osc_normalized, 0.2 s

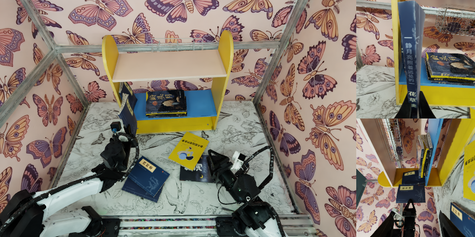R 214 -177 224, 87 50 -1, -1 -1 -100, 60. L 346 171 251, 100 2 -3, 2 -100 10, 10. Camera -130 -55 882, 64 0 -77, -1 -100 -1

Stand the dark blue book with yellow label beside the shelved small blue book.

[0.000, 0.000, 0.000, 0.000, 0.000, 0.000, -0.29, 0.003, 0.005, 0.001, 0.006, -0.004, 0.005, 1.00]
